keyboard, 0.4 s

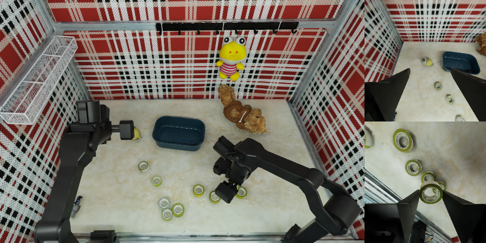R 188 785 333, 1 100 -3, 66 1 75, 43. L -254 591 471, -1 66 75, 100 0 2, 86. Camera 877, -1 77 64, 100 1 0

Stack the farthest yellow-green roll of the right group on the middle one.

R> a3 f24 w1 x6
